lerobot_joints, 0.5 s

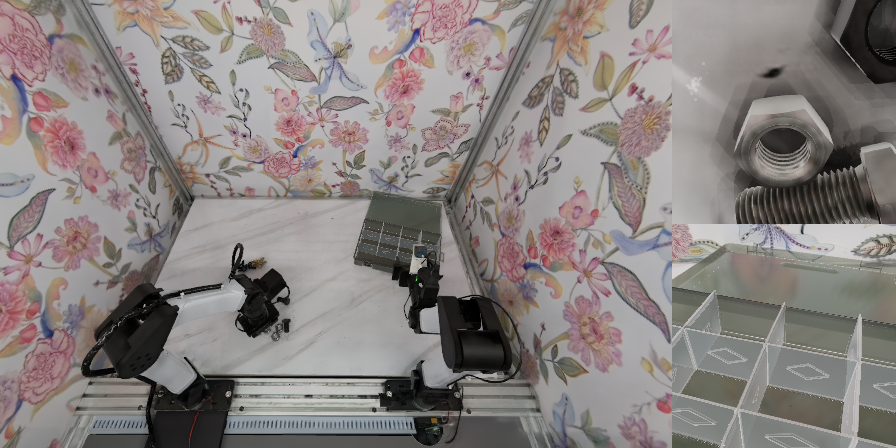R joints -2 88 15 57 3 -3, 370 -321 105, 95 -7 -30, -6 -100 4, 95. L joints -40 92 45 -44 1 -80, 182 151 18, -1 0 -100, 65 -76 -1, 39. Camera -135 -69 899, 64 0 -77, 0 -100 0
{"right_j1.pos": -1.6, "right_j2.pos": 88.3, "right_j3.pos": 14.8, "right_j4.pos": 56.6, "right_j5.pos": 2.6, "right_j6.pos": -2.8, "right_grip.pos": 100, "left_j1.pos": -39.9, "left_j2.pos": 91.5, "left_j3.pos": 45.4, "left_j4.pos": -44.3, "left_j5.pos": 0.5, "left_j6.pos": -80.3, "left_grip.pos": 41}

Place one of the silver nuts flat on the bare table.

{"right_j1.pos": -1.6, "right_j2.pos": 88.3, "right_j3.pos": 14.8, "right_j4.pos": 56.6, "right_j5.pos": 2.6, "right_j6.pos": -2.8, "right_grip.pos": 100, "left_j1.pos": -39.8, "left_j2.pos": 91.7, "left_j3.pos": 45.2, "left_j4.pos": -44.1, "left_j5.pos": 0.6, "left_j6.pos": -80.0, "left_grip.pos": 41}
